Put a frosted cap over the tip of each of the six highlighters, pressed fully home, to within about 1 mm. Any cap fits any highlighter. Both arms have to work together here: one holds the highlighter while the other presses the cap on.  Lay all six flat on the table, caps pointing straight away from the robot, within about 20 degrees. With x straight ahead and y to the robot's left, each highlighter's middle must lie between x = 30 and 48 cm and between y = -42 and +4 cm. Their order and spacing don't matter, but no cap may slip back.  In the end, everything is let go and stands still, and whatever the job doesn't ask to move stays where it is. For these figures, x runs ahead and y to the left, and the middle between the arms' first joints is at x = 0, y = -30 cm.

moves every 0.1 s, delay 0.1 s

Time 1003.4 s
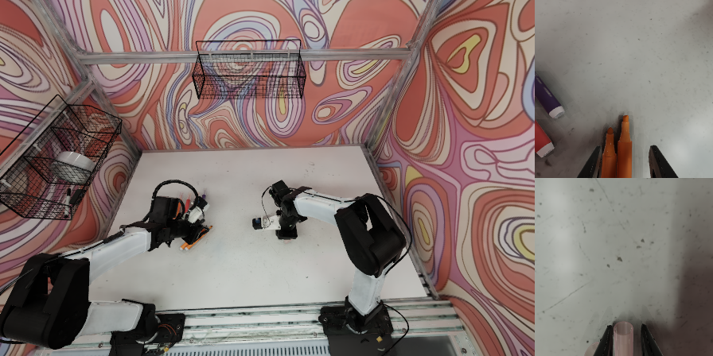C551 R510695339479598499495500600024 L441687344541579546578496437035

R504502499 L504489504506503498500
R508501499 L504489504506502498500
R511500499 L503491504506502498500
R513499501 L502493504505501499500
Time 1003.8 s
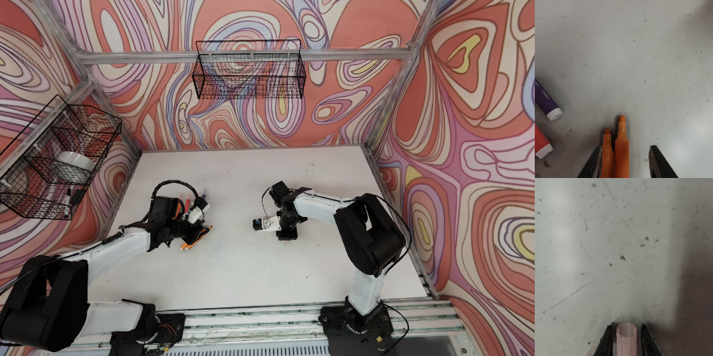C551 R510696338480598498495501600024 L441685344543577547576497436035

R512499500 L501497503503500499500
R511499500 L500498502
R508499499
R508499499
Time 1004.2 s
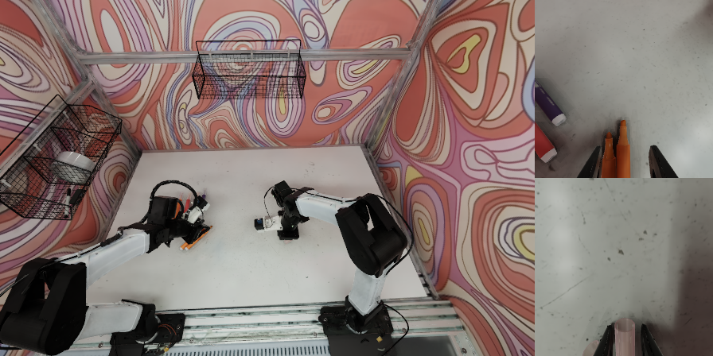C551 R511696338479598498495501600024 L442685345544576549576498435035

R508499499
R508499499
R507499499
R505499499
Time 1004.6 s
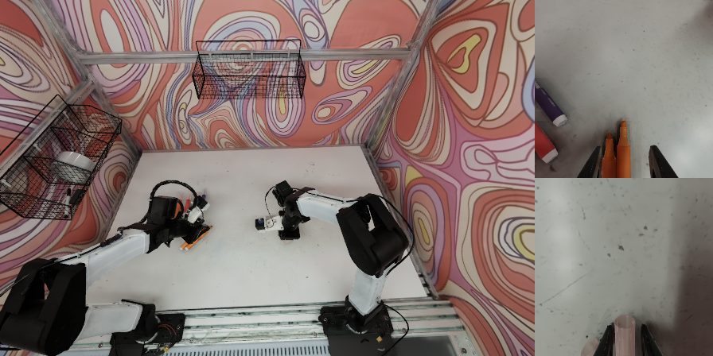C551 R512696339479598499495500600024 L442684345544575549576498435035

R503499499
R502499499
R502499499
hold
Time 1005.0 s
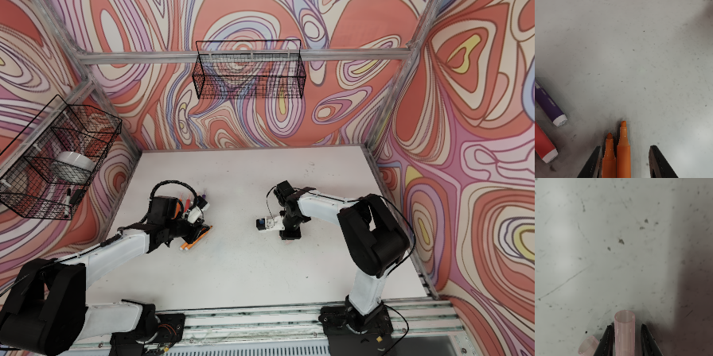C551 R513696339480598499494500600024 L442684345544575549576498435035

hold
R499499499500500501477
R499499500500500501477
R498499501500500501488
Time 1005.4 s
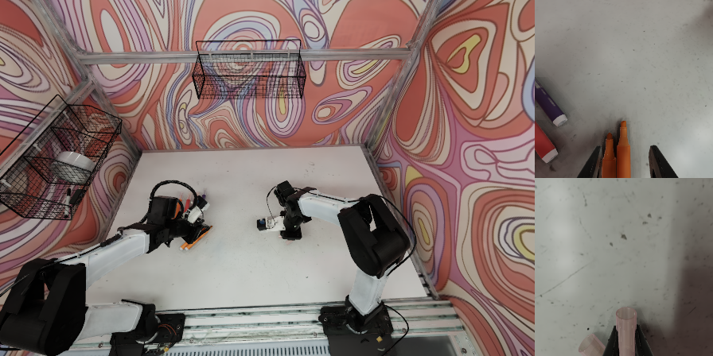C551 R514696338480598498494501600013 L442684345544575549576498435035

R498499501500500501488
R498499501500500501488
R498499501
R498499501
R498499501
R498499501
R498485501
R498474501
R497471502
R496469504
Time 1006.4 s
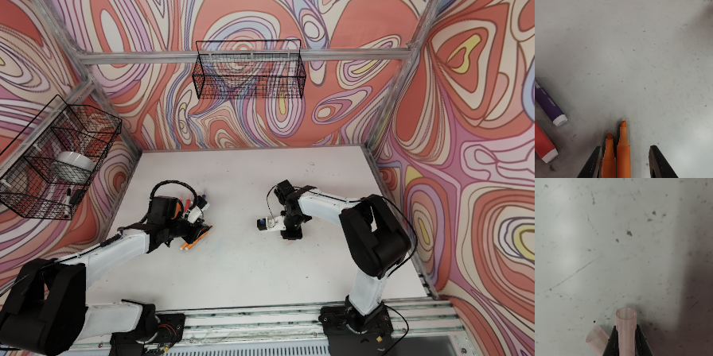C551 R514693338481598497495502600013 L442684345544575549576498435035

R497473501
R498477500
R498478500
R498481501
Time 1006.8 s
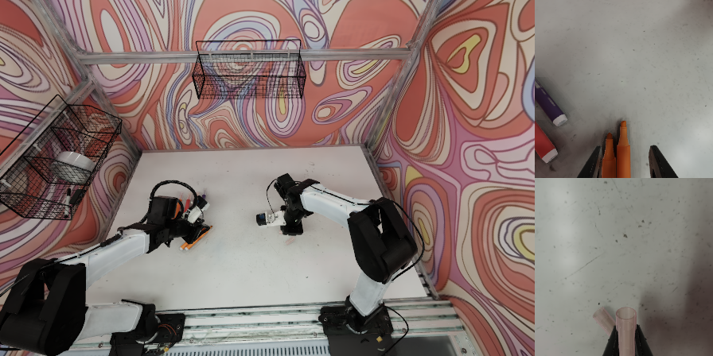C551 R514686338481598497495502600013 L442684345544575549576498435035

R497484502
R497487502
R496490503
R496491503
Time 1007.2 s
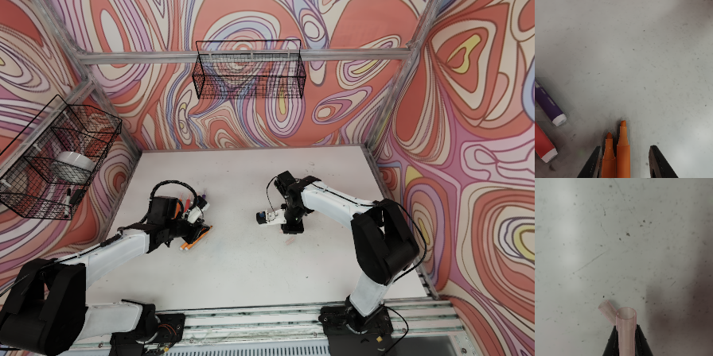C551 R514684337481598496495503600013 L442684345544575549576498435035

R496488504502500502490
R495485505503500502490
R495483505503500502490
R495483505503500502490
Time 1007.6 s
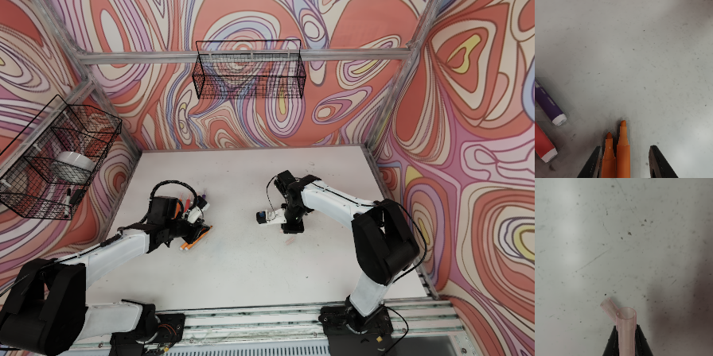C551 R514682338481598496495503600013 L442684345544575549576498435035

R496487504502500502490
R496490503
R496492503
R496492503502500502490
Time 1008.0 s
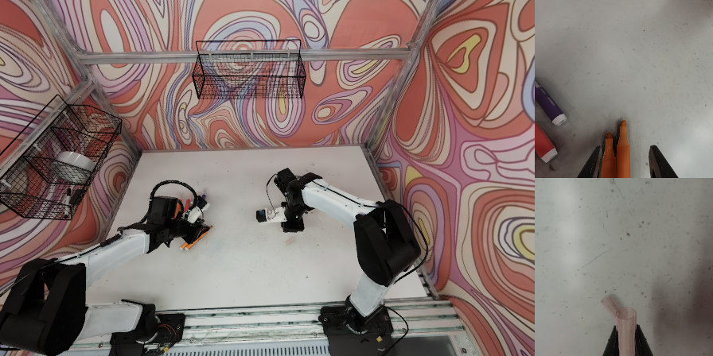C551 R514681337482598496495503600013 L442684345544575549576498435035

R496492504503500502490
R496492505503500502490
R496493504503500502490
R496495503
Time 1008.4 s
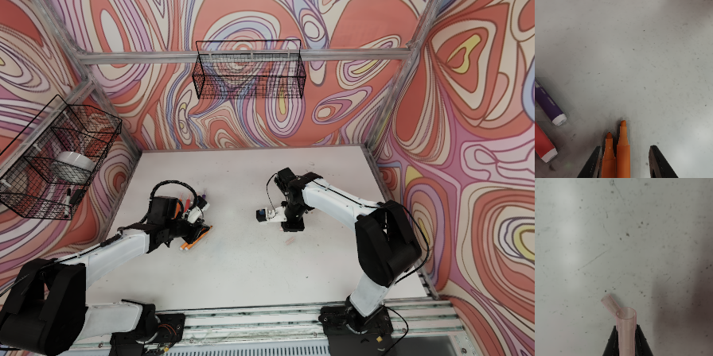C551 R514679338481598498495501600013 L442684345544575549576498435035

R497498501
R498500501
R498500501
hold
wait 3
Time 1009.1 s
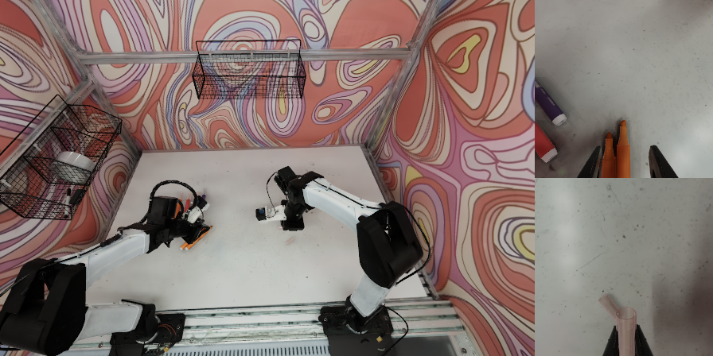C551 R514679339480598498495500600013 L442684345544575549576498435035

hold
hold
hold
L504506503500501500484
L508511507500501500484
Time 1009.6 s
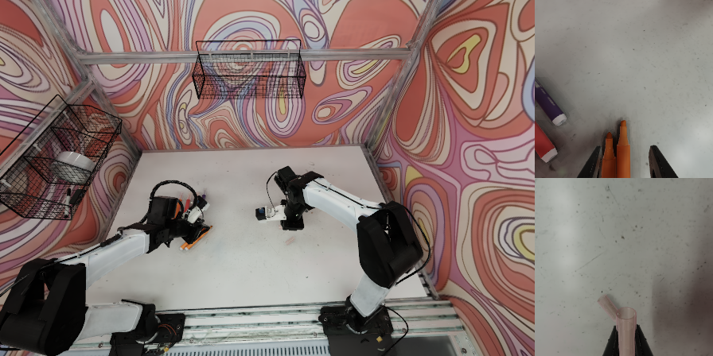C551 R513679339480598499495500600013 L442684345544575549576498435028

L512519510500501500491
L514525512
L512523510
L508519509
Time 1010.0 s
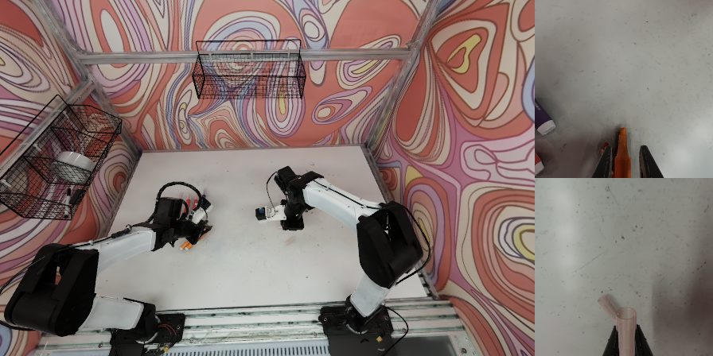C551 R513679339480598499495500600013 L443691346543577547576497435020

L505513508504500499500
L505509507504500499500
L505505506
L505504504
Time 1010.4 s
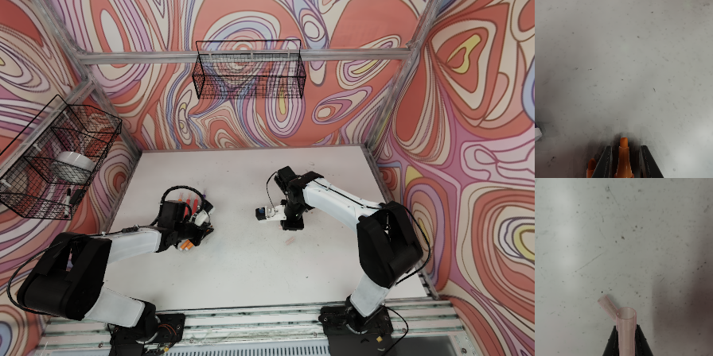C551 R513679339480598499495500600013 L444695347543576549576498436020

L506503501
L507503499
L509503496
L510503495
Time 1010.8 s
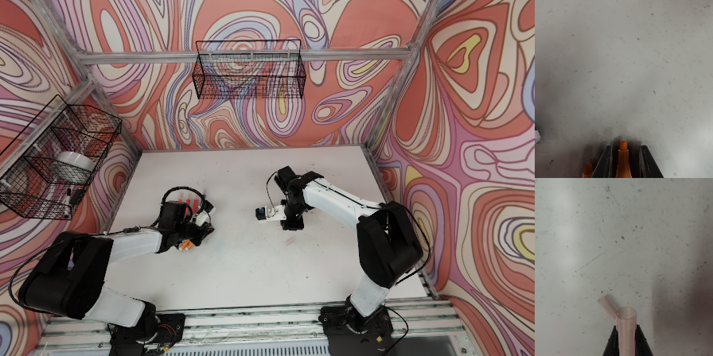C551 R513679339480598499495500600013 L445695347543576549576499436020

L511502493
L512502490
L512502489
L511502489
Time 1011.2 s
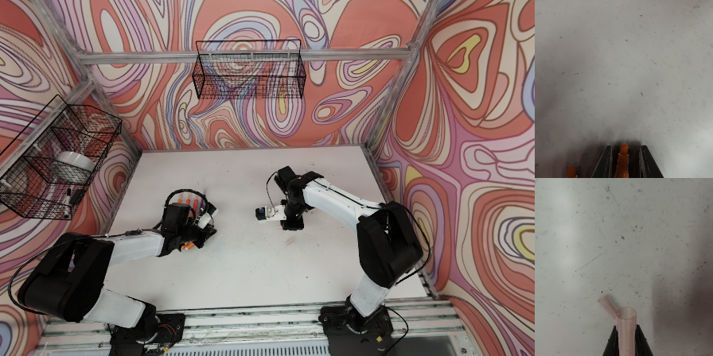C551 R513679339480598499495500600014 L447695345543575550576499435020

L509502491
L508502492
L506502494
L505502496
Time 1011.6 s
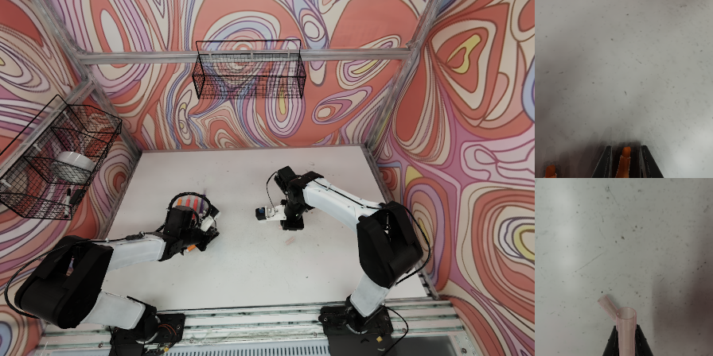C551 R513679339480598499495500600014 L450695343543575550576499435020

L504488497
L503474497
L501466496
L500465498500501500500
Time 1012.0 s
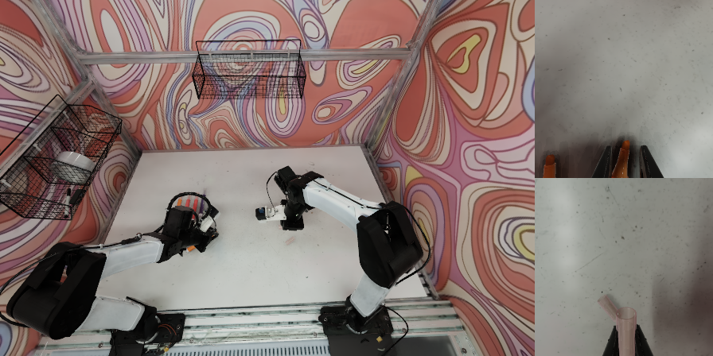C551 R513679339480598499495500600014 L450690342543575551576499436020

L491480491498503501516
L483494483496505501516
L477500478497506501509
L477502475497508500500
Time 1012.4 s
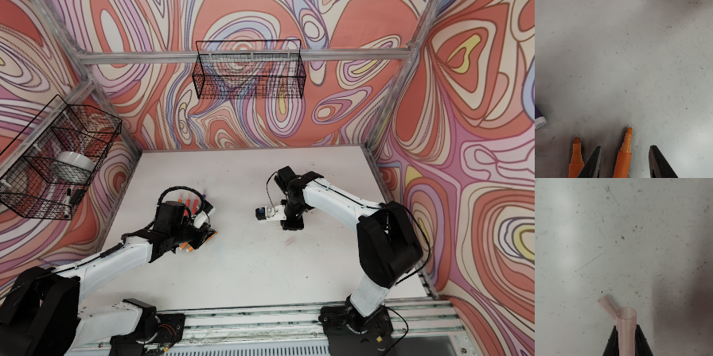C551 R513679339480598499495500600014 L446684340543575551577500436035

L482504474497510500500
L487503478498510499500
L493503481498510499500
L496502483498509499500
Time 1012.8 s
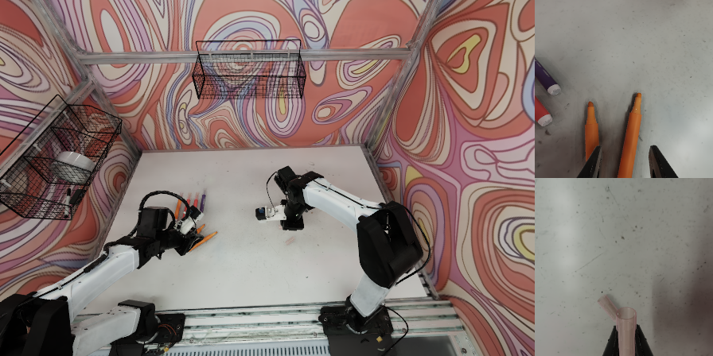C551 R513679339480598499495500600014 L437684334544576549575500433035

L498501486499508499500
L498501487499507499500
L498501488499506498500
L498501489499506498500
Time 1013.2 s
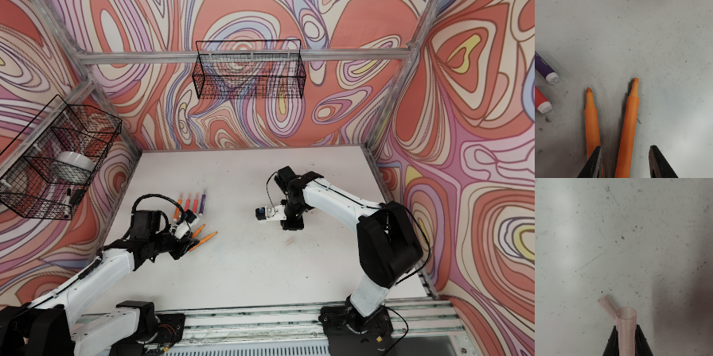C551 R513679339480598499495500600014 L434684331545576547572500431035

L499501489499506498500
L501501490499506498500
L503501492499505498500
L504500494499504498500
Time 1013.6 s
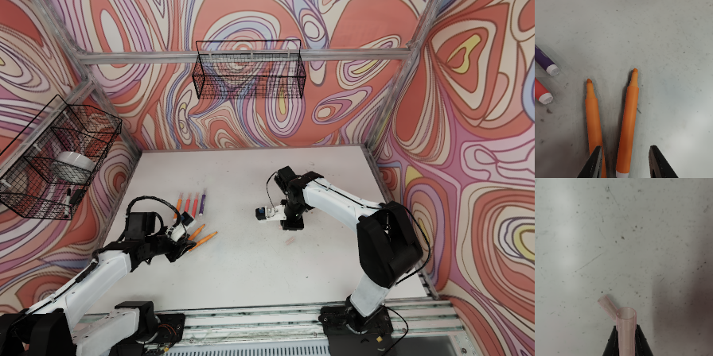C551 R513679339480598499495500600014 L433684330546576546571500429035

L505500496499504498500
L505500496499503498500
L505500497500503498500
L505500497500503498500
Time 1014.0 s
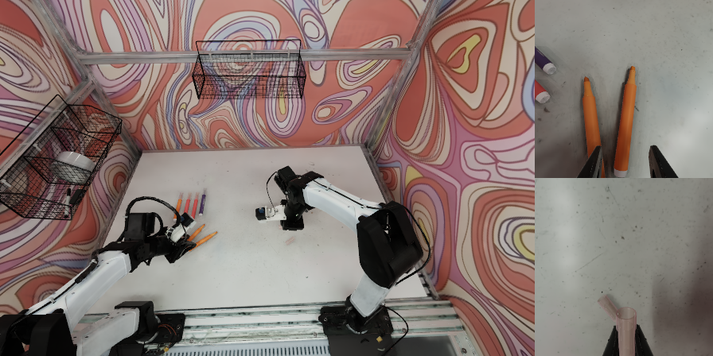C551 R513679339480598499495500600014 L433684329547576545570499429035

L504500498500502498500
L503499499
hold
hold
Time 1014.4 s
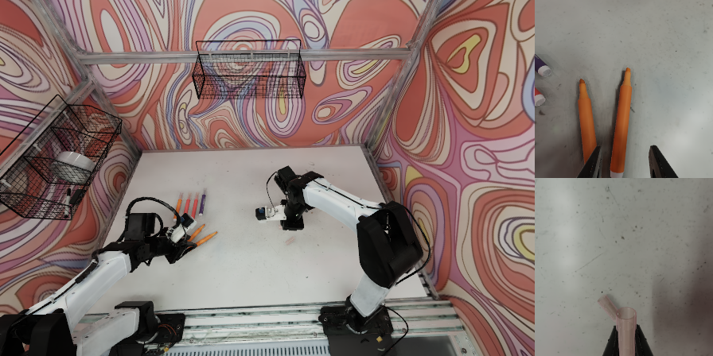C551 R513679339480598499495500600014 L434684329549575544569498428035

hold
hold
R498500503503498500490 L503506503500504500490
R495500506507496501490 L506512507500507500490
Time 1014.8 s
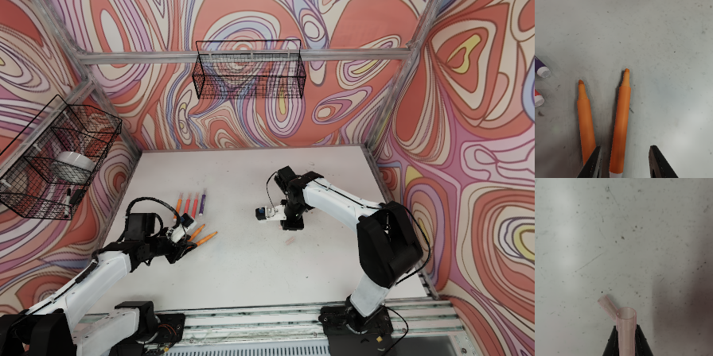C551 R513679339480598499495500600014 L434684329549575544568498427031

R491500513514493501490 L508519510500509500494
R488500519520490502490 L509521514502511500500
R489500523525488502490 L507519514505508500500
R490500528527487502490 L505519512506505500500
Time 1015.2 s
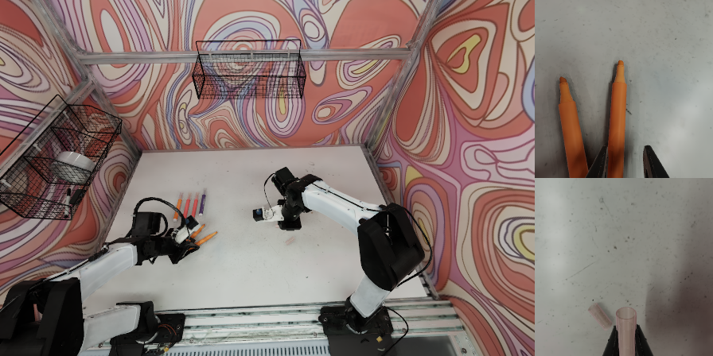C551 R510679341477597507489491599014 L435692329552577536563494423026

R490499531529487503490 L504510510506503500500
R488497533530486504490 L503504508505502500500
R486496533531486505490 L502501505503501500500
R483493534531486506490 L501501503
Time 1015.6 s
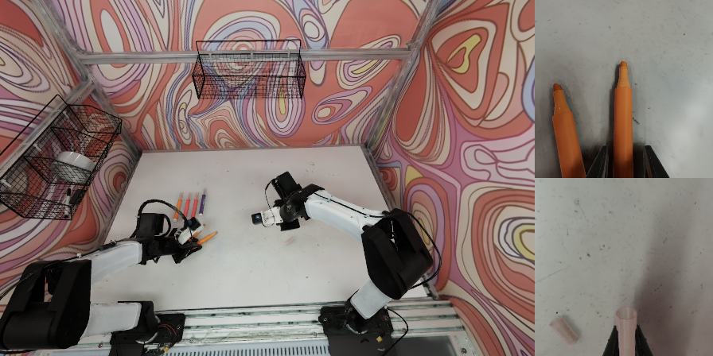C551 R507680346470592524478469592014 L436695331554576538561496421026

R479492533532486507490 L501502502
R476490532532487508490 L501501502
R472488529532487510490
R468486527532487511490
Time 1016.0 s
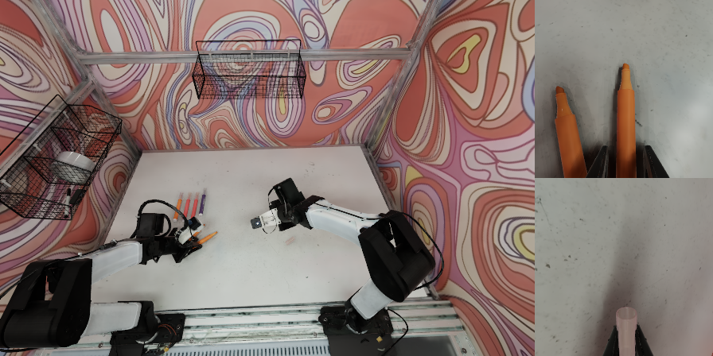C551 R501681353458580542469443577014 L436695332554575539561498420026

R468487523528489511490 L501501499500500501495
R470490518523490509490 L500501499499500501495
R480493512516493506490 L500501499499500501476
R488494508511496504490 L498501500499499501478
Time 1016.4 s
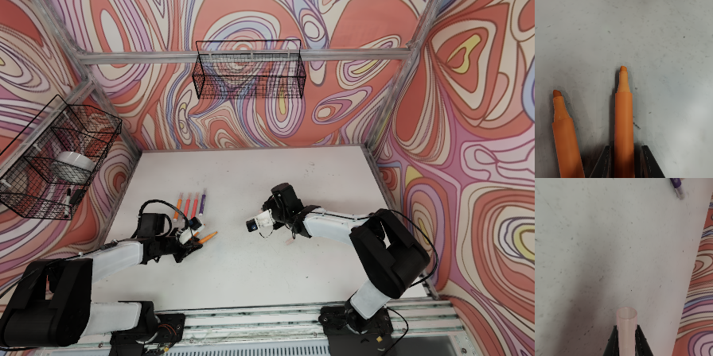C551 R493679358446566553468427560014 L437695332554575538560498420014

R494496505507498503490 L498501500499499501487
R497500503505499501490 L498501500499499500487
R498503501503499500490 L498501500499499500487
R499504500
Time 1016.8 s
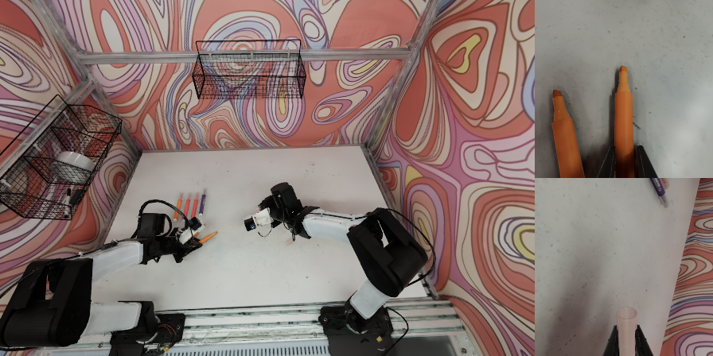C551 R492677359444562555470423556014 L437695332554575538560498420014

R500505500
R500504500
R500501501
L500487499
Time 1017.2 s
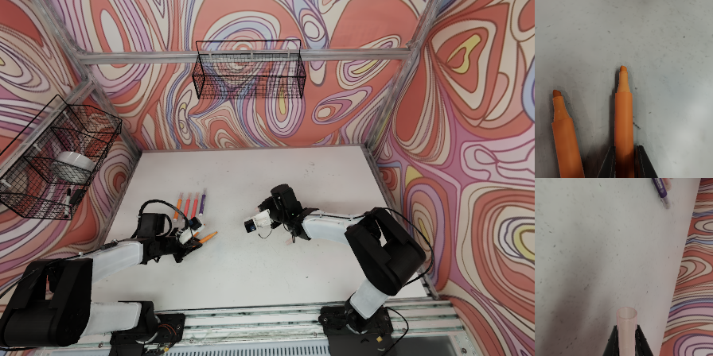C551 R492679359444562555469423555014 L437695332554575538560498420014

L500473499
L500461500
L500453503
L506467503500501499490
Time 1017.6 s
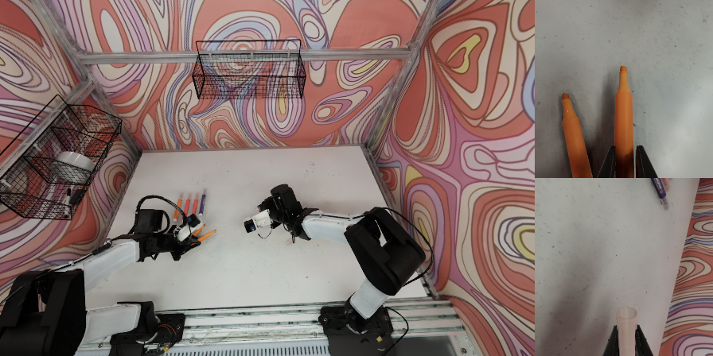C551 R491678359444562555469422555014 L437688332554575538560497420014

L511483501497501499490
L520494503494502497490
L526496508494502496490
L533493516494502495490
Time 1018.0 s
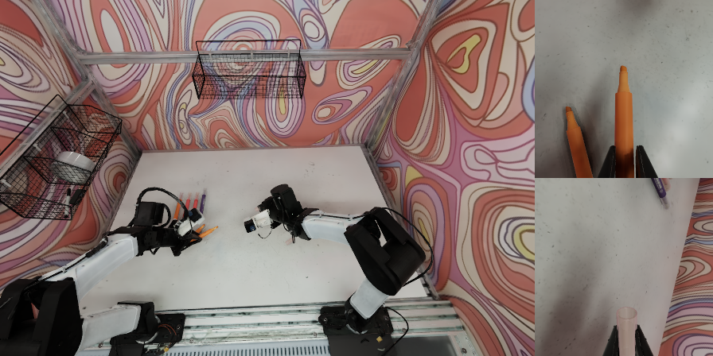C551 R491678359444562555469422555014 L441684332556577531557491418014

L539491521495502494490
L538489523496501493490
L537487523497501493490
L534484522497500493490
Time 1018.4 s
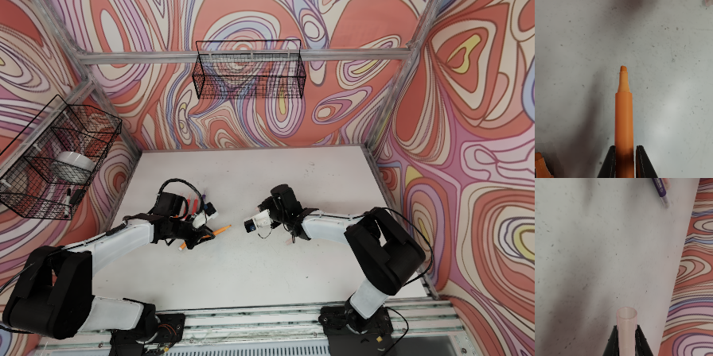C551 R492678359444562555469422555014 L451685336559577522554482418014

L533483520498501492490
L529484516498501492490
L522486511499501493490
L519485509499501494490
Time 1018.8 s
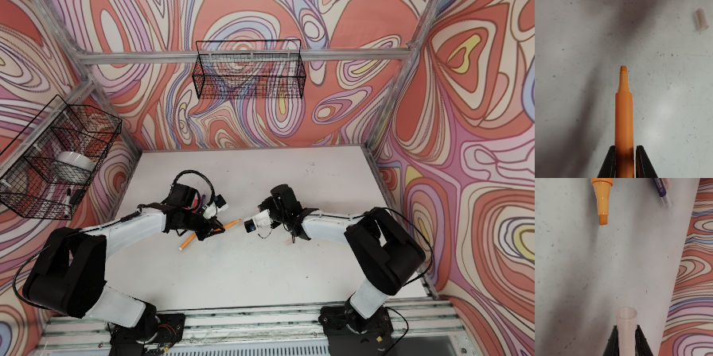C551 R492678359444562555469422555014 L460683341562576517552476418014

L518484508500502494490
L517484508500502495490
L515486506500502495490
L514487505499502495490
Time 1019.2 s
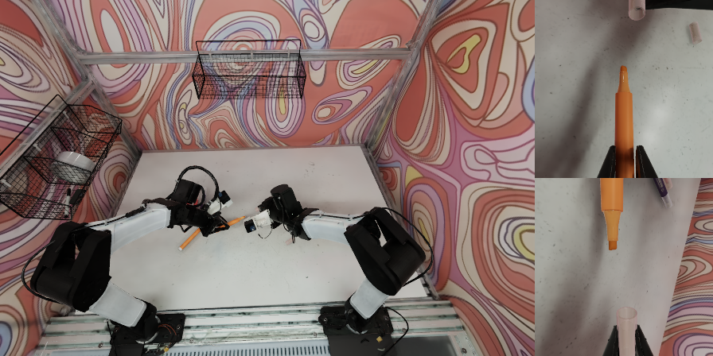C551 R492679359444562555469423555014 L463681343564575516551474418014

L514487505499501495490
L514486505499502495490
L512487504500502496490
L509489503501501496490
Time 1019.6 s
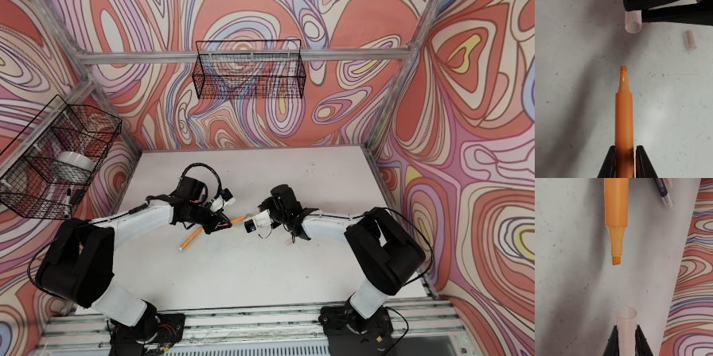C551 R492679359444562555469423555014 L465680344565575514550472418014

L507491502501501496490
L507491501501501496490
L507491502501501496490
L506491502501501497490
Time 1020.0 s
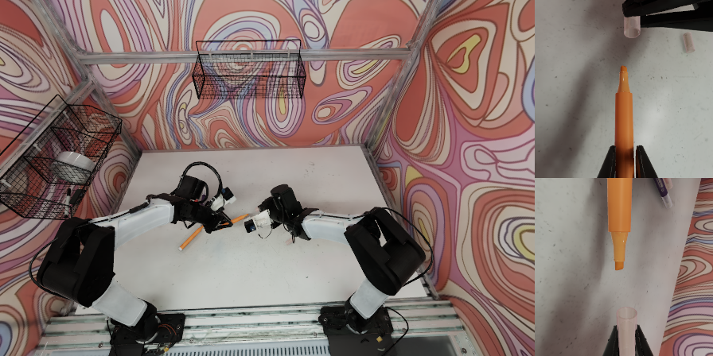C551 R492679359444562555469423555014 L466680344565574514550471419014

L506492502502501497490
L504493503502501498490
L503495502
L502496503
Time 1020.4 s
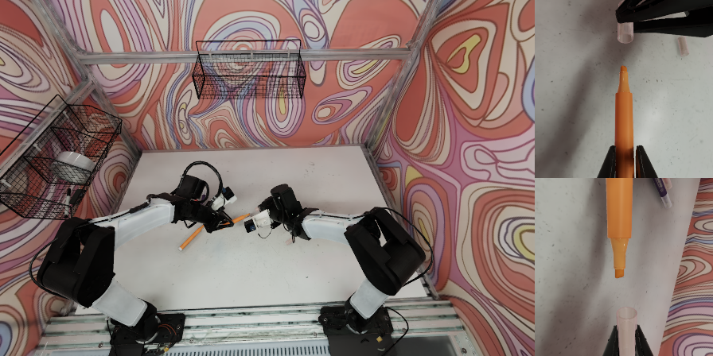C551 R492678359444562555469423555014 L467679344567573513549470418014

L501497502
L500498502
L500498502
L500498502
L500498501
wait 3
R498500499
R496500498
R493500496
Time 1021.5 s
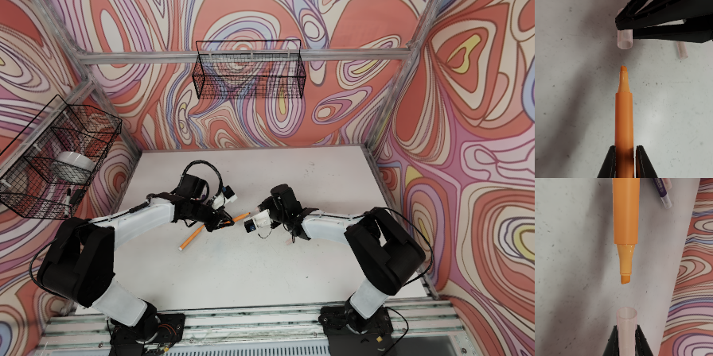C551 R491678359444562555469423555014 L467678344567573514549470418014

R491500495
R490501495
R491501496
R490501496
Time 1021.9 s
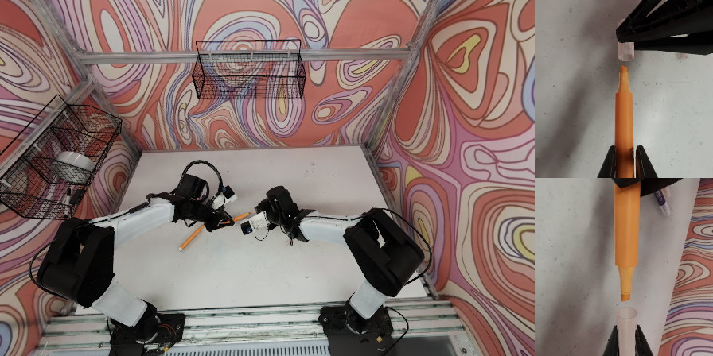C551 R489678357444561556469422554014 L467678344567573514549471418014

R488502494
R485503492 L499502500
R486503493 L498503500
R486503493 L498503501
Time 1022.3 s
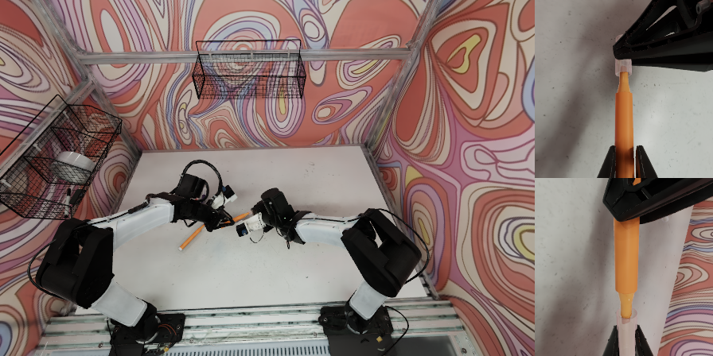C551 R484678355444561555469422554014 L468677344568572514548470418014

R486503493 L498503501
R482503491 L499503500
R482503490 L499503500
R479502489 L499502500
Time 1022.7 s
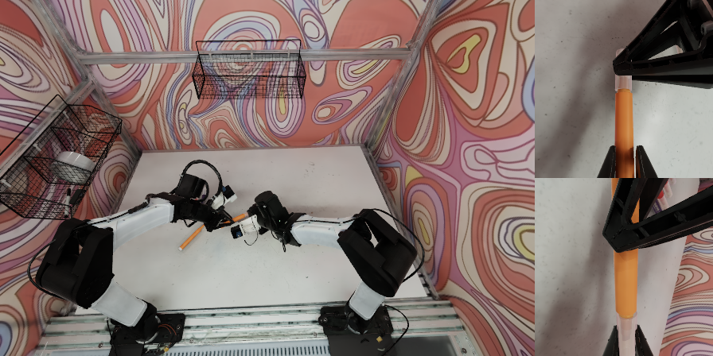C551 R482678354446562557470423556014 L467678344567573514548472417013

R480501489
R478499489501496502490 L503500501
R477498487501495502490 L504499501
R475498487501494502490 L504499502
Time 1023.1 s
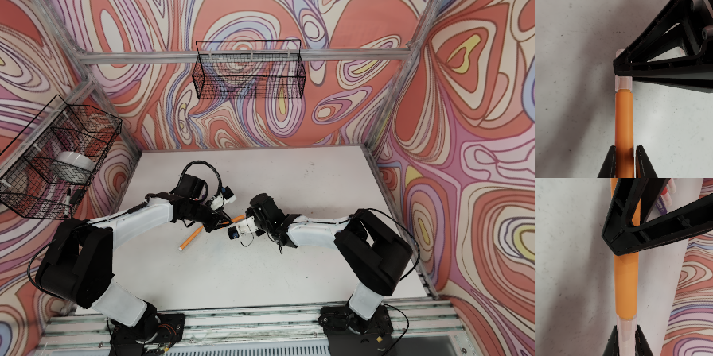C551 R481679353449563559470423557014 L466678344566574513549471418013

R473497486501494503490 L505498502
R472496485500493503490 L505498503
R471495484500492504490 L506497503501500497490
R471495484500491504490 L506497503501500497490
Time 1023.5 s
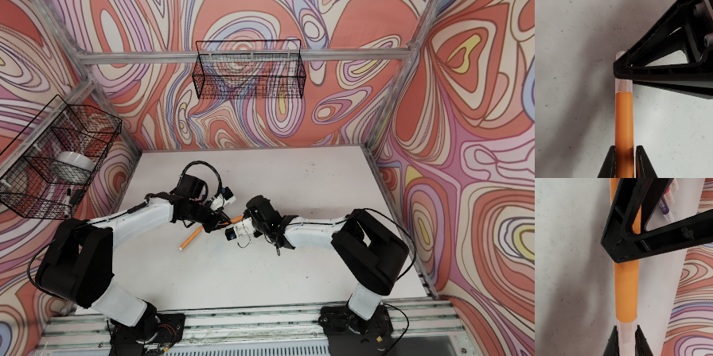C551 R480680352452564560471424558014 L465679343565575513550471418013

R472494485501491504490 L507496504501500496490
R472494485501490505490 L508496504501500496490
R473493485501490505490 L508496504502500496490
R473493485501490505490 L508496504502500496490
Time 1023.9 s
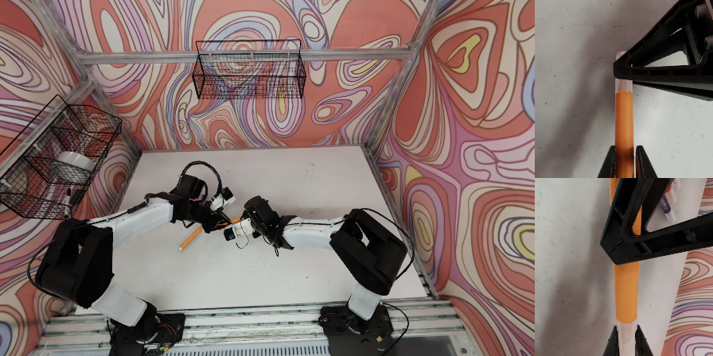C551 R479680352453564560471424558014 L465679343565575513550471418013

R473493486501490505490 L508496504502500496490
R473493486501490505490 L508496504502500496490
R473493485500489505490 L508496504502500496490
R473493486500489505490 L508496504502500496490
